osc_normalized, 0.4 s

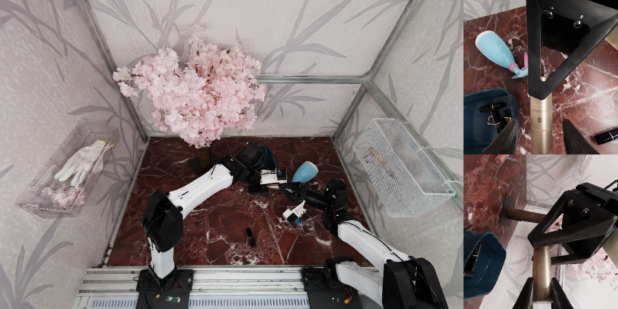R 278 -133 214, 48 87 -12, -13 20 97, 19. L 287 -85 207, 8 -67 -74, -98 8 -18, 46. Camera -107 69 889, 63 -1 -78, -1 -100 1

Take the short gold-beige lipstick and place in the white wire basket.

[-0.018, -0.470, 0.234, 0.017, -0.031, -0.503, 1.00, -0.127, 0.365, 0.237, -0.047, -0.097, 0.108, 0.01]
